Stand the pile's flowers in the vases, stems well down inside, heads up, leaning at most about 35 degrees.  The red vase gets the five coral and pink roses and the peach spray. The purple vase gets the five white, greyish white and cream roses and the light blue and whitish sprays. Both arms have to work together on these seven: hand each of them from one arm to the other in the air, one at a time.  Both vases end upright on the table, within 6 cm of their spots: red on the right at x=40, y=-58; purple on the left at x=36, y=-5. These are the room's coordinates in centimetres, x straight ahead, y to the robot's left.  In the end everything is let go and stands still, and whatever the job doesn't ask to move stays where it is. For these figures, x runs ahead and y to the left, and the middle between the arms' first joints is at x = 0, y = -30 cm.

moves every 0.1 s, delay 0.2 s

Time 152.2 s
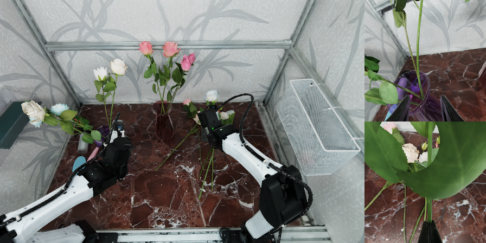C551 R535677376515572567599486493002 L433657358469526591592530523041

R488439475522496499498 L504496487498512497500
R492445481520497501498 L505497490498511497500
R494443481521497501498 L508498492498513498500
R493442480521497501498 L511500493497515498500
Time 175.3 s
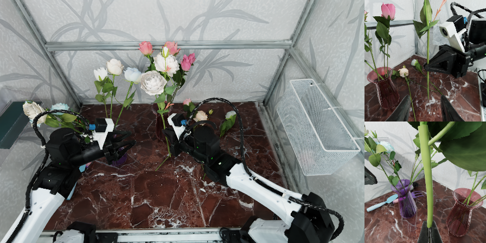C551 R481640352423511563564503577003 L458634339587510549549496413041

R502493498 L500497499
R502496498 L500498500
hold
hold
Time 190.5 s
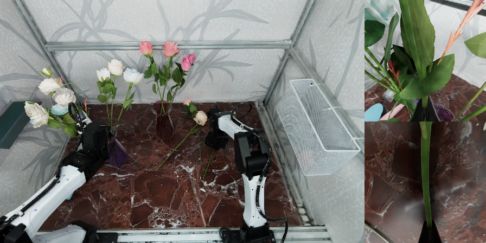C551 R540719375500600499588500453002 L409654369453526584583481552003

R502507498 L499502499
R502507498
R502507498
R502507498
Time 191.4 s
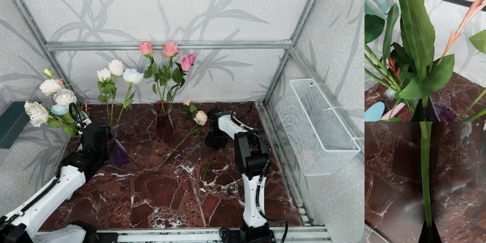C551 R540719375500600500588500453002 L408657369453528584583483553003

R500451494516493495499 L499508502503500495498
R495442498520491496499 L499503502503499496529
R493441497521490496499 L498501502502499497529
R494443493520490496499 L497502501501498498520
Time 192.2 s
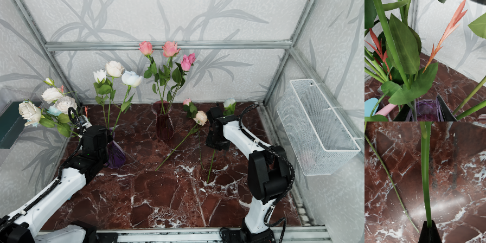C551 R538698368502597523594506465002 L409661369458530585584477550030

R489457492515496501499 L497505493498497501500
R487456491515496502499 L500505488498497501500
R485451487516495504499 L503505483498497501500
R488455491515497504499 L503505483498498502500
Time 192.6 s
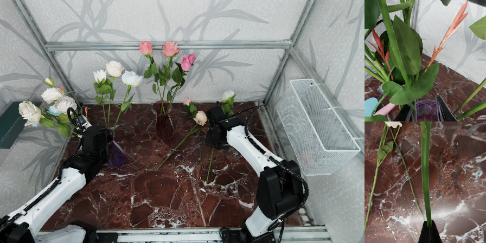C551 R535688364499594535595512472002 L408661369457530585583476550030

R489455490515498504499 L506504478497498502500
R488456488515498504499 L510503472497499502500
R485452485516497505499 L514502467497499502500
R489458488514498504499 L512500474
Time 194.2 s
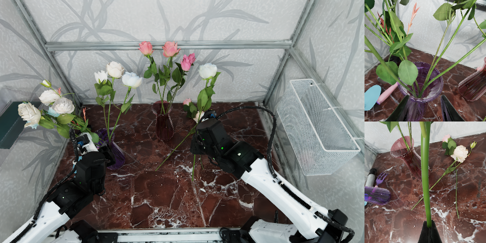C551 R510652349466560572593531518002 L423656347483526595595480523042

R467458505531482508499 L541473496509536503500
R465454503532480509499 L542471494510536503500
R465452501532479509499 L543469492511537503500
R465451499532479509499 L545466490512538502500
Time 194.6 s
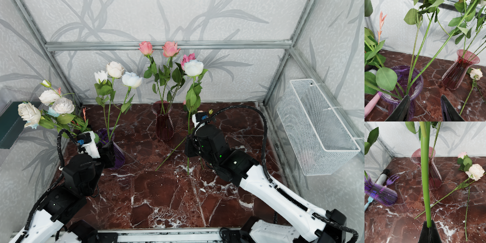C551 R503651351455547576589527536002 L429653347504524597598481501042

R464449498532479510499 L544462489513538502500
R464452497532478509499 L545458487515538501500
R466457496529480508499 L545452486516538501500
R470459495528481508499 L545451485517539501500
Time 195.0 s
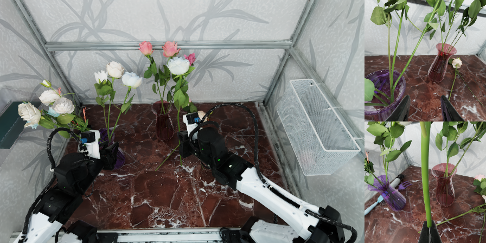C551 R492646353438527574578518559002 L436651345532523592594483472042

R477460494524485508499 L543451484517538501500
R483461494521488508499 L542452482518538500500
R490464494516492508499 L535457482517531500500
R495468495512495507499 L532457482517529500500
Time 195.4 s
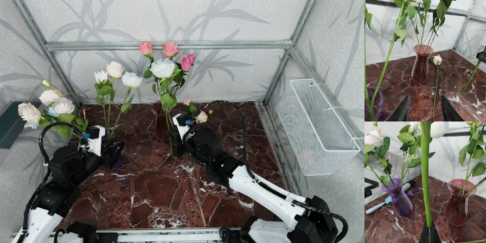C551 R485644353427516567568510572002 L444647345553520582585485449042

R499473495509497506499 L529458482517527500500
R500477496508498505499 L527457483517526500500
R501478497507499505499 L521461484517520499500
R501479497506499505499 L519464485516519499500
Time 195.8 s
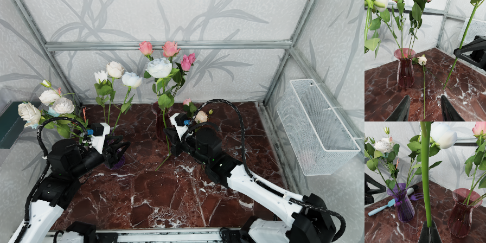C551 R483641352424509564564507576002 L451643343571518568571487431042

R502482497505499504499 L518467486515517500500
R502485497504499503499 L518465487515517500500
R502488498503500502499 L517465487515517500500
R502490498 L516467486515517499500
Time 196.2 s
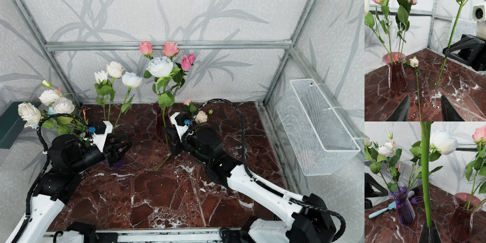C551 R482639352423506563564506577002 L453641342577517562564488424042

R502494499 L516469485514516499500
R501496499 L513471486514514499500
R500498500 L511471488514511499500
L509472489513510499500
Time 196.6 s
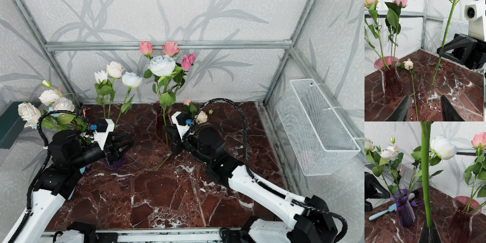C551 R483636352423503563563505577002 L456639341582516555557489418042

L508473490513508499500
L508474490513508499500
L508475490512507499500
L507477491511506499500
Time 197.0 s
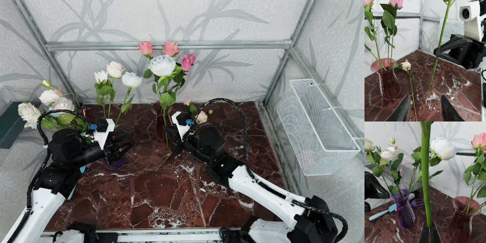C551 R483636351423503563563505577002 L457638341584515553554490416042

L504483494508504499500
L503491495505503500500
L502497497
L501500498
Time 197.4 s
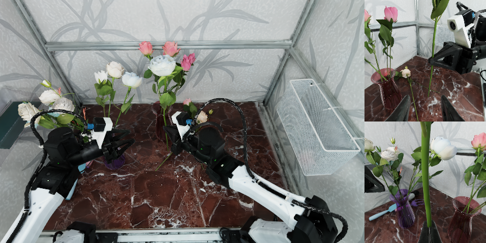C551 R483636351423503563563505577002 L458633339586510550550498414042

hold
hold
R500502501
hold
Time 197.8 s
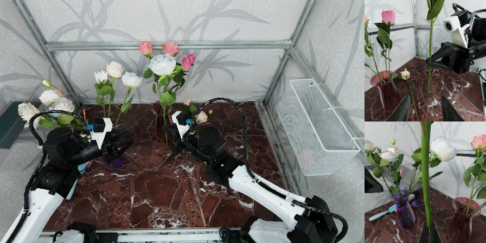C551 R483635351423503563563505577002 L458632338587509549549500413042

L500502501
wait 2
L499502501
L499502501
L505498503499499500488
L512494505499499500488
L523487509500499500493
L529483515
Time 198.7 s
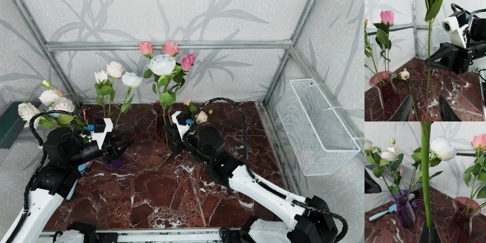C551 R483636351423503563563505577002 L460631338588509547548500412030

L533481518501497500500
L533480521501495499500
L528482520501495499500
L528484522502494498500
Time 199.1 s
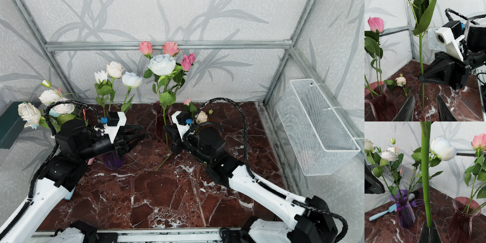C551 R483636351423503563563505577002 L470626340589509545545502411030

L531486524502494498500
L523490520501495498500
L520493520501496498500
L517494519501496498500
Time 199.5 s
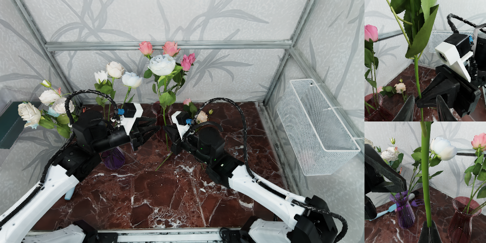C551 R483636352423503563563505577002 L483623345588510546546503411030

L518494516501497498500
L517495513501498498500
L509496508500498498470
L504495506501499497470
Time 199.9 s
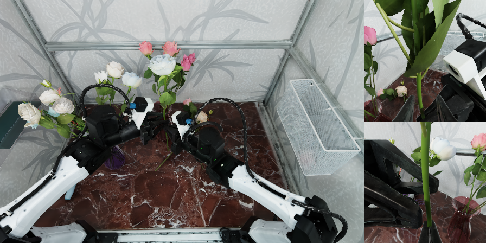C551 R483636352423503564564505577002 L487622350587510548548504413030

L506496498500503497488
L506496497501503497492
L506496498501503498492
L506496498501503498492
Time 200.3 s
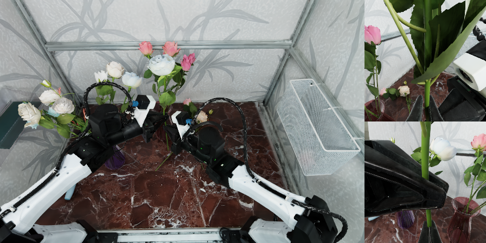C551 R483636352423503563564504577002 L487622352585510552552504414008

R500500499500500501535 L506496497501503498492
R500500499500500501535 L505496497501503498492
R500500500499500501523 L504497497
L498498502
L496500504
L496501505499497500492
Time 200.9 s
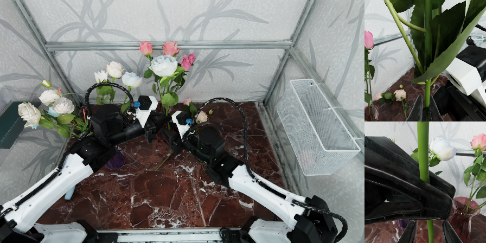C551 R483636352423503564564505577035 L490621350588507548547504412008

R508502494 L496502504499497501492
R515503488 L497502503
R526512483500501499540 L495500503499497501492
R534520481500502498540 L492499503499496501492
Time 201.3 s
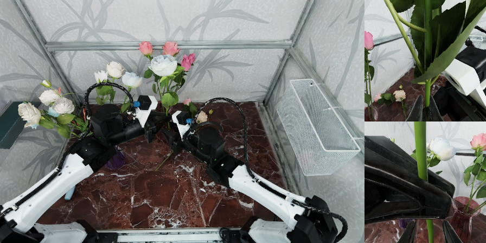C551 R483636351423503564564505577035 L490621350588507547547504412008

R531523486499502497534 L492498503499496500492
R518530502498503496513 L487496503499494500492
R505536517497504495507 L483493502499493500492
R500544527497505494500 L479490502499491500492
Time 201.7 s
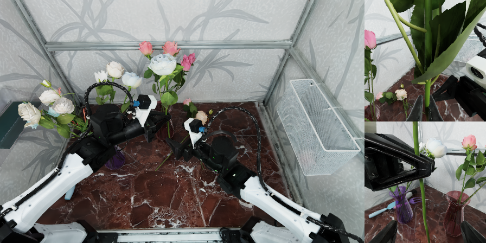C551 R493638347425501566566505575087 L489621351586507550550503413008

R499534521498504495500 L482490500500493500492
R500528521500504497500 L479487501500491500492
R500521524503505498500 L475487502499490500492
R500528531502507497500 L470486503499487500492
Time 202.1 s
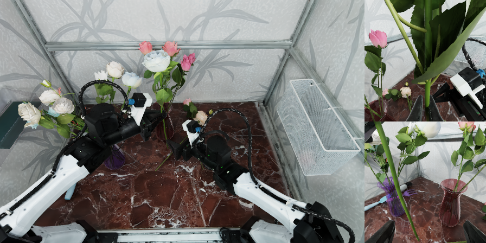C551 R492650354428509569569506572087 L485619352583507555555503417008

R502525523502506497500 L476489501499490500492
R502522523502506497500 L473488502499489500492
R502520526503507497500 L469488504498487500492
R501527532502508496500 L463486506498484500492
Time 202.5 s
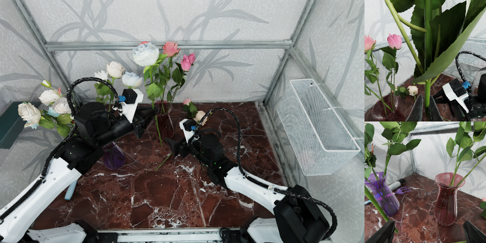C551 R491658362431512572573506568087 L478614353577507563563503422008

R502519525502506497500 L471488502499487500492
R501511527504506498500 L469487501499487500492
R500506530506507499500 L467488503498485500492
R497513537505508498500 L460486506497482500492
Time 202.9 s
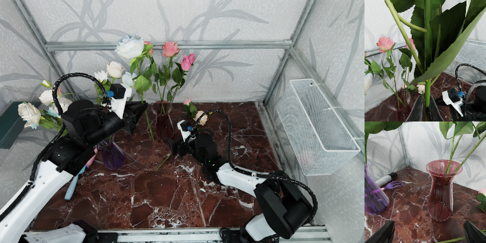C551 R491669369436518575576505564087 L470610355570506572572502430008

R495517537504507497500 L456483505497481500492
R493513536504506498500 L453483504497480500492
R494504530505504499500 L458487503497482501492
R494498526505503500500 L459489503497482501492
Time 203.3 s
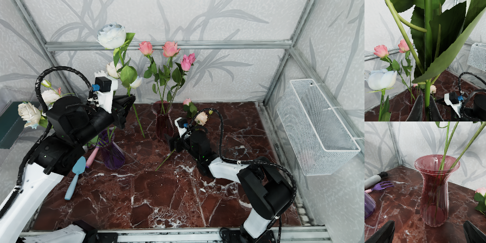C551 R488676379441519578580503560087 L460604357557506582582501443008

R495497521504502499500 L461491504496482501492
R496497516503502499500 L467495503496485501492
R499498510503502499500 L471496503496487500492
R502500505502502498500 L475500504495488501492
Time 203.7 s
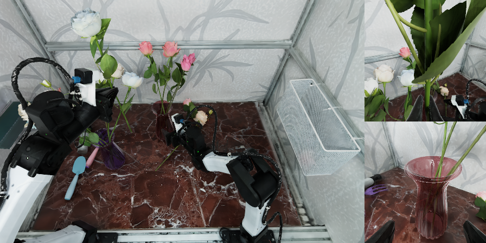C551 R485677386442516580581502558087 L447596358541505591591501459008

R502501504 L477501505495489501492
R502501503 L483503504496492501492
R502501503 L484505503496493501492
R501501503 L486505503496494501492
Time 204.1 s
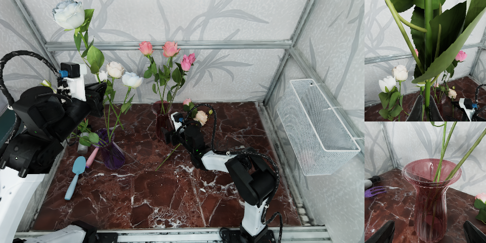C551 R485677387443516581582501558087 L441593359532506595595500468008

R501500502 L487503502497494501492
R501499502 L488502502498494501492
R501498501 L490503502498495501492
L489503502498495501492
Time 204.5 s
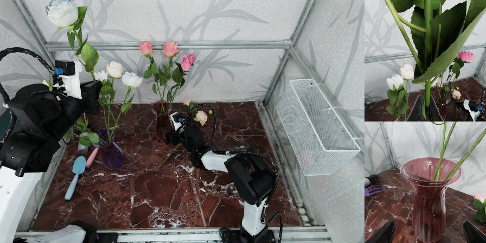C551 R485678388444517581582500557087 L438593360528507596596499472008

L489502502498495501492
L490503502498496500492
L493504501497497500492
L495505501497498501492
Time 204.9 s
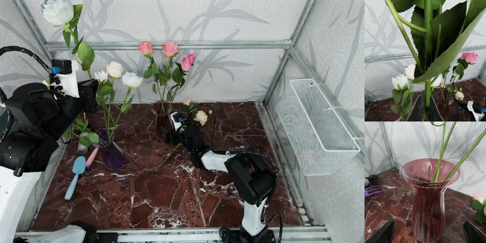C551 R485677388444516581582499557087 L435592360524507597597500476008

L497505501498498501492
L497506501
L497506501
L498506501
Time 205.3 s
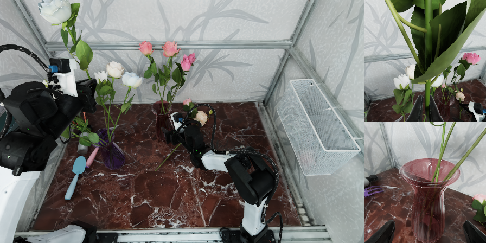C551 R485677388444516581582499557087 L434591360523507597597499477008

L499506500
L499505500
L500504500
L500503500
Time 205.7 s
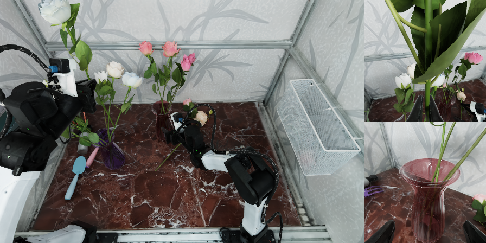C551 R485677388444516581582499557087 L434592360522508597598499478008

hold
hold
hold
L500498499
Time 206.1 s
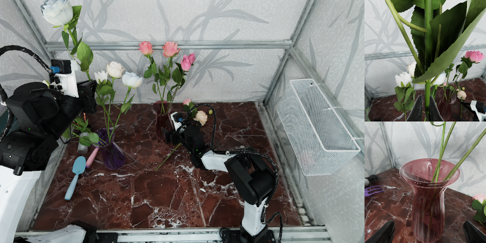C551 R485677388444516581582499557087 L434593361522509597598499478008

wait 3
R496501505 L494501500500498500492
R493502510 L489502501499495500492
R487505519 L478506503499490500492
R484512524 L471508506499486500492
R482516527 L464513507498482500492
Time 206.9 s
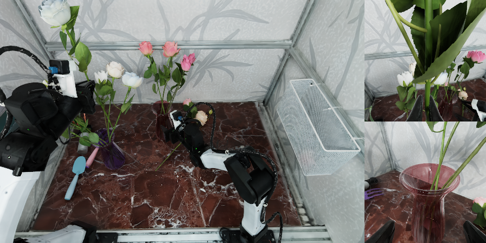C551 R483675391444513582582499557087 L431593361518509598598500482008

R483518527497499498500 L460512508499481499492
R485518524496499498500 L466520507500483499492
R486519521496499498500 L472527505501486499492
R489519515495499497500 L484532503502492499492
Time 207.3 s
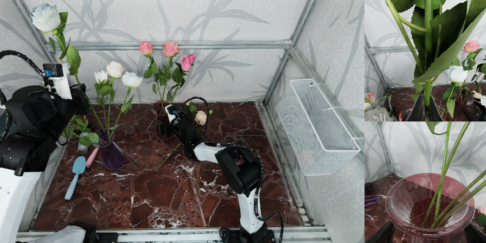C551 R478675399444511582582499557087 L421599362503513599600501497008

R490519510495499497500 L491531502504495499492
R494518504495499497460 L496529503505497499492
R496517501495499497460 L499528503506498499492
R499518499495500497477 L500513503507499499492
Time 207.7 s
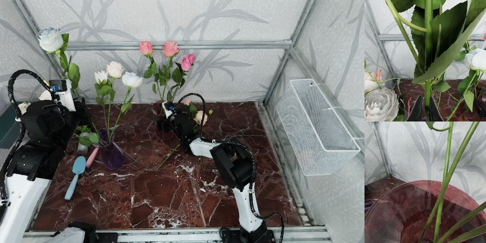C551 R474676405444511582582499557079 L416614363494517598600502506008

R499517499496500497476 L502513503506500500492
R499517499496500497476 L504515504506500502492
R499517499496500497490 L504515503505500502492
R499517499496500497490 L506521504504500505492
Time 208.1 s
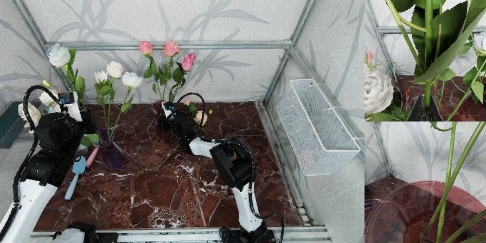C551 R474676405443512582582499557072 L416626363492516598600502508008

R499517499496500498490 L508523505504500507492
R499517499496500498490 L506518504504499507492
R500511499496500497490 L506521505503499509492
R500505498496500497490 L507521505504499509492
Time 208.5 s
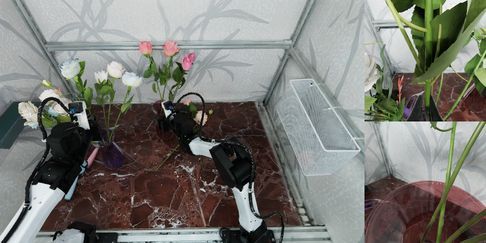C551 R474676406443511582582499557072 L418638364493518598600506506008

R501493498496500497490 L510527504503500511492
R501482498496500498490 L509528503502499511492
R502467498497500498490 L509523503503499511492
R502453496 L509522504503499511492
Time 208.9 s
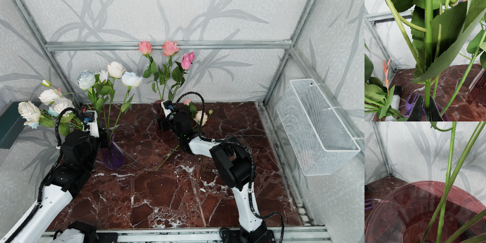C551 R473676406444514581582499557072 L420649364491519598599516506008

R503453495 L506513504503499508492
R504438495504500502490 L505511504503499507492
R505423495507500504490 L506511503503499507492
R504422496509500505490 L506509502503500506492
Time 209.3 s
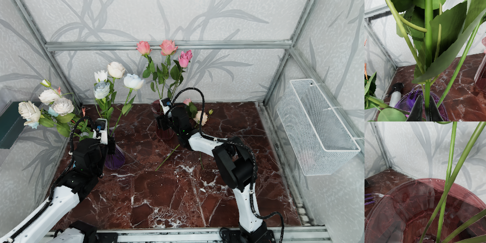C551 R473677406445524580582500557072 L422657364490520597597524505008

R503423496512500507490 L504505502502500504492
R503423497514500509490 L502496503503500502492
R502423498516500510490 L502494503503500501492
R501423499516500510490 L502495502
